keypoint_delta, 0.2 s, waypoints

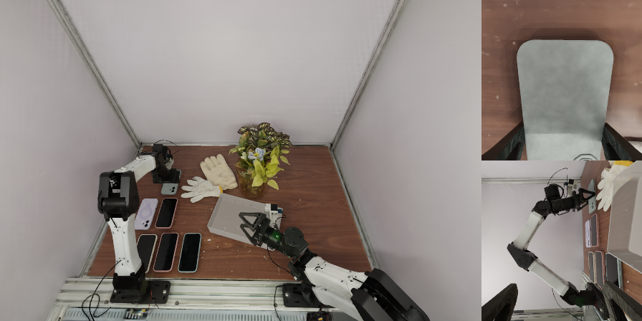R -6 698 309, -86 2 52, 1 100 -1, 87. L -379 860 600, 1 98 21, 100 -1 -2, 75. Camera 880, -2 76 65, 100 2 0

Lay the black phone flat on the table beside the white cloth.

R500500500500505500500496500 L500501498464501497535500495
